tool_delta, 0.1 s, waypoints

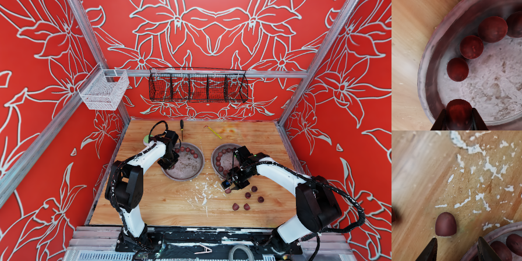R 182 798 335, -41 91 -7, -49 -16 86, 42. L -131 790 439, 4 99 11, 65 -11 75, 28. Camera 861, 0 75 66, 100 -1 0

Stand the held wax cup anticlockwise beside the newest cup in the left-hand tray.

R502492505504501501499 L500497502502499499495
